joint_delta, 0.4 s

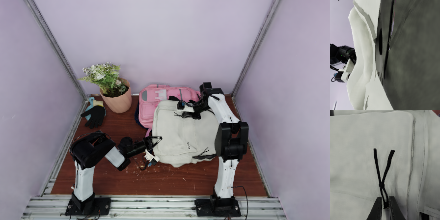R joints 5 117 107 -68 -39 -91, 427 -165 173, 12 64 -76, 97 8 22, 8. L joints -38 118 33 84 27 113, 308 -25 110, 44 -90 -3, 31 18 -93, 29. Camera -120 -71 876, 64 2 -77, 1 -100 -1

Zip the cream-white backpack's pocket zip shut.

R496500506515519511492 L498499499487516507471
